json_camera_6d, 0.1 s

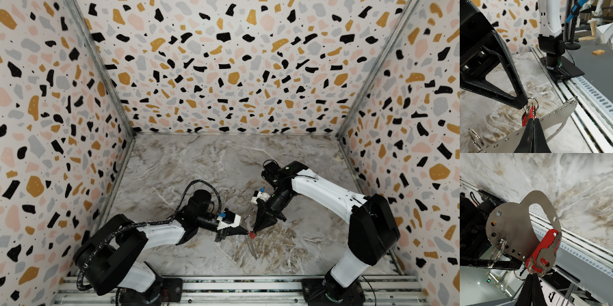R 89 251 734, -57 80 18, 78 47 41, 2. L 49 265 732, 95 31 0, -25 79 -57, 2. Camera 875, 2 -64 -76
{"right": {"position": [0.089, 0.251, 0.734], "rotation": [-0.244, -0.374, 0.894, 0.784, 0.466, 0.409], "gripper": 0.002}, "left": {"position": [0.049, 0.265, 0.732], "rotation": [0.177, -0.539, -0.824, -0.249, 0.785, -0.567], "gripper": 0.002}}

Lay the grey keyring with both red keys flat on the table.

{"right": {"position": [0.089, 0.256, 0.733], "rotation": [-0.293, -0.343, 0.892, 0.784, 0.447, 0.430], "gripper": 0.000}, "left": {"position": [0.053, 0.258, 0.732], "rotation": [0.148, -0.443, -0.884, -0.257, 0.846, -0.467], "gripper": 0.000}}
